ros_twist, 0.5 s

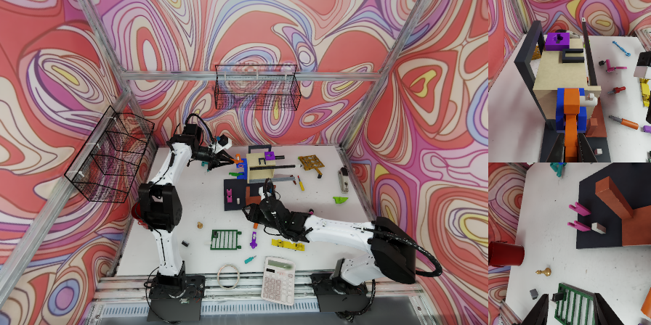R 247 34 140, 56 60 -57, 10 -73 -67, 39. L 416 104 254, 5 -90 -44, -100 -6 0, 10. Camera -123 65 890, 64 -2 -77, -2 -100 1

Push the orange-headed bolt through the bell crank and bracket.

right_twist: {linear: {x: -0.031, y: -0.020, z: -0.063}, angular: {x: -0.61, y: 0.21, z: -0.31}}
right_gripper: {position: 0.040}
left_twist: {linear: {x: 0.000, y: 0.000, z: 0.000}, angular: {x: 0.00, y: 0.00, z: 0.00}}
left_gripper: {position: 0.000}
